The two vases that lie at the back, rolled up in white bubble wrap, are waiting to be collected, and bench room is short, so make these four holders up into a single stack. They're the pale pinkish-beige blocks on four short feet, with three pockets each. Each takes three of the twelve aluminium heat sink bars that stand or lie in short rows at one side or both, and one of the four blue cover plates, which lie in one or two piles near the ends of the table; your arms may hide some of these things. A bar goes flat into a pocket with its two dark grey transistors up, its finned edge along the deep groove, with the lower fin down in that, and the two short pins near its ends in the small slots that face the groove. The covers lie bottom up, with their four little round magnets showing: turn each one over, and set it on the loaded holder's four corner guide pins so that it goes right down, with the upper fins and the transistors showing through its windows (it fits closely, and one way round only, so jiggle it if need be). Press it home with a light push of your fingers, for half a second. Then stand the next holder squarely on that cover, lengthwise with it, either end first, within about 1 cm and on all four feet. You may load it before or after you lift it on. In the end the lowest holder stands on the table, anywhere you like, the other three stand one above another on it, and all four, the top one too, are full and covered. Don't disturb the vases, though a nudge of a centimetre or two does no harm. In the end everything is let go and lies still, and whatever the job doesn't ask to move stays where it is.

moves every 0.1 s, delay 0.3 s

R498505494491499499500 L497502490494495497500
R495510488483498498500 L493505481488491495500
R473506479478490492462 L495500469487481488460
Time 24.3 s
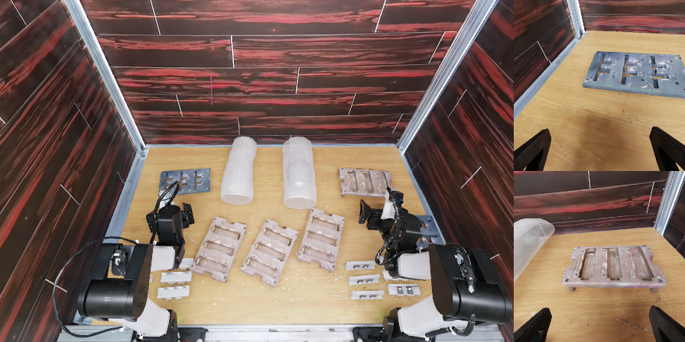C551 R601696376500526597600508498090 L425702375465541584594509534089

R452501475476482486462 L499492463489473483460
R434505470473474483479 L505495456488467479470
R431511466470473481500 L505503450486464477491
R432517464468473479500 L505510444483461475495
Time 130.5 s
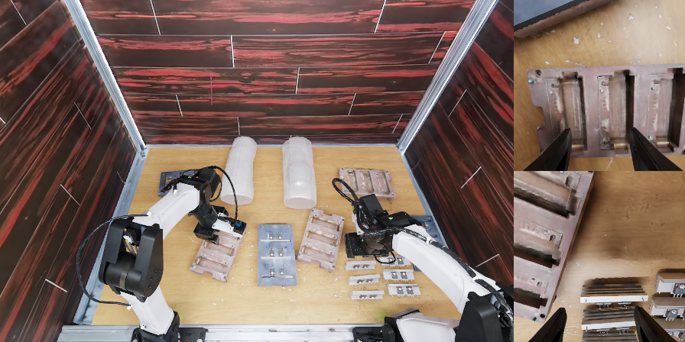C551 R583703335501598520600499502061 L473704349525597492467501406050

R553511502508497499500 L500508501
R529517503506497500500 L500505501
R505516504504494501500
R500513503503497502500
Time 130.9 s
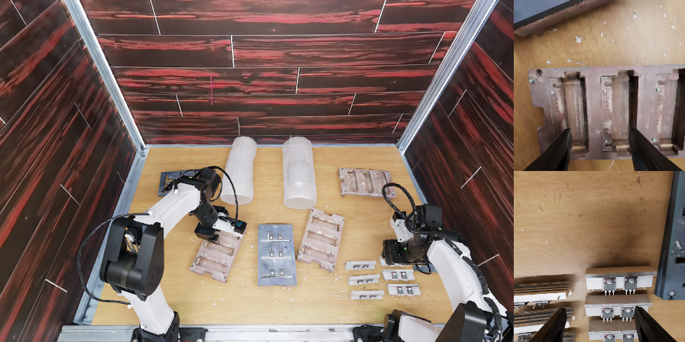C551 R610706332501597525600500496061 L473705350525597492468500405050

R500504506504498501500
R500500506504499501500
R500497506504499501500
R500497505503500501500
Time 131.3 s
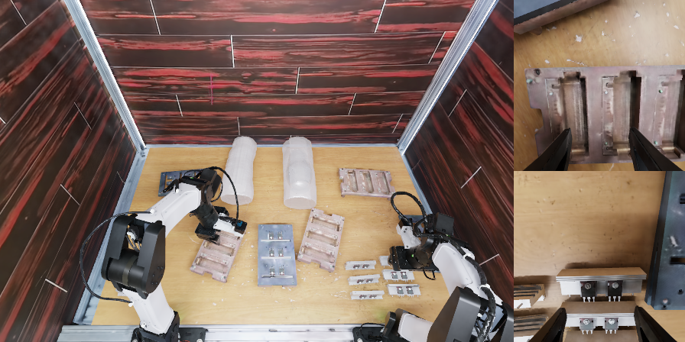C551 R613712330500597525600500499061 L473706350525597491469499405050

R499497504503500501500
R499497504503500501500
R500497504
R500497503
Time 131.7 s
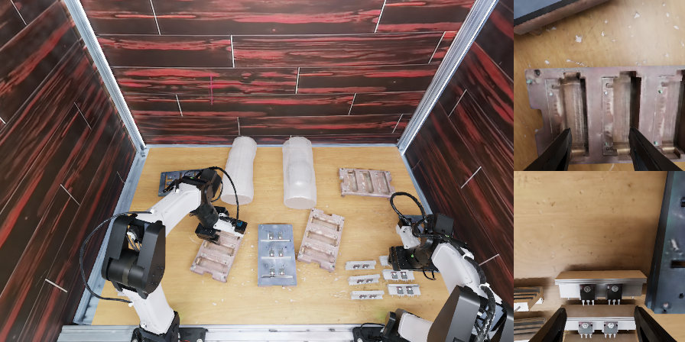C551 R613713331500597526600500500061 L474706350525597491469499405050

R500498502
R500498501
hold
hold
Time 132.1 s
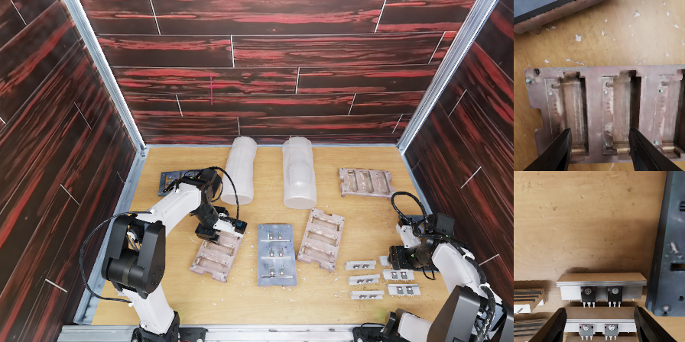C551 R613712331499596527600501500061 L473706350524597491469499405050

hold
hold
hold
R501505502 L501507500
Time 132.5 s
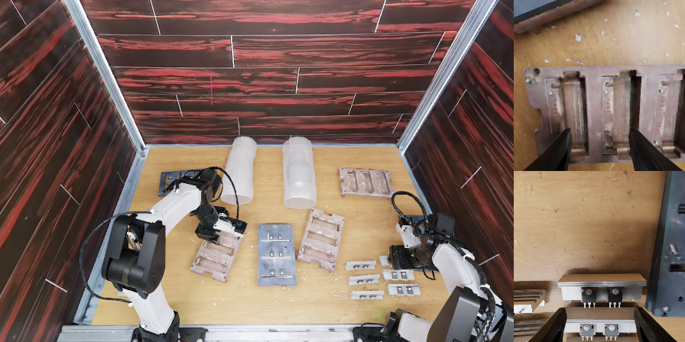C551 R613712332499596528600501500061 L473706350524597491469499405050

R502509503 L501513499
R502512504 L501516499
R501515502 L501516500
R501514501 L501513502
R500512501 L501511503
R500510501 L501509502
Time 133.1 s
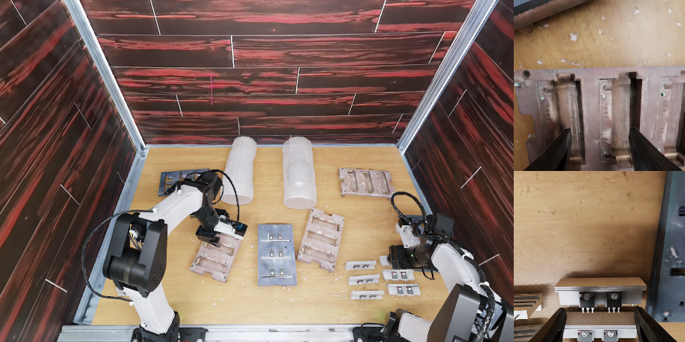C551 R614714332499596529600501500061 L473709349524597490468498405050

R500510501 L501508502
R500511500 L500508501
R500512500 L500508501
R500509500 L500506500
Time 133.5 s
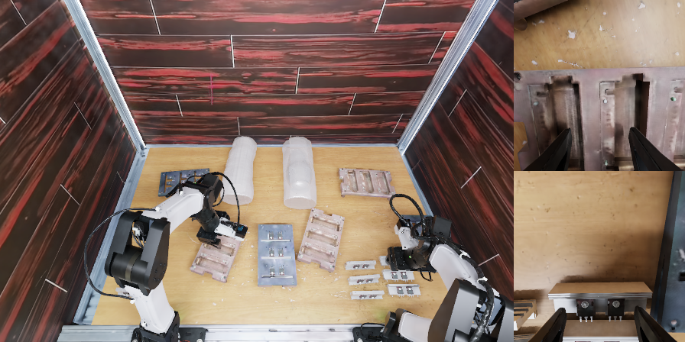C551 R614716333499596529600501500061 L474712349524597491468499405050

R500506500 L500504501
R500504500 L500503500
R499504499 L500503500
R499504499498500501460 L500503500
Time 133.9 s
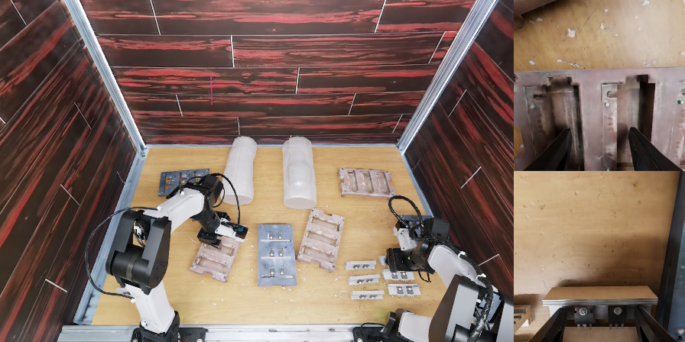C551 R614718333499596529600501500061 L474713350524597491468499405050

R499504498498500501460
R499504498498501501460
R500503498498501500460
R500503498498501500460
